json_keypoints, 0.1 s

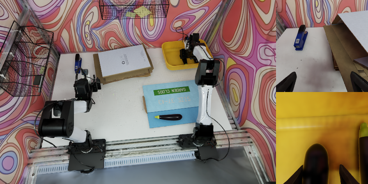R 624 -360 26, 53 2 -84, 4 -100 0, 57. L 381 305 111, 92 8 -38, 6 -100 -5, 90. Camera -189 39 918, 50 -3 -87, -6 -100 0
{"right": {"points": [559.8, -362.6, 127.6, 622.6, -321.7, 26.2, 625.5, -398.6, 26.2]}, "left": {"points": [270.1, 296.2, 156.8, 384.1, 250.6, 108.2, 377.0, 360.3, 113.4]}}

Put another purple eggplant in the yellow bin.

{"right": {"points": [548.6, -364.9, 159.1, 603.1, -316.8, 55.9, 613.0, -394.2, 54.5]}, "left": {"points": [270.1, 296.2, 156.8, 384.1, 250.7, 108.3, 377.0, 360.4, 113.4]}}
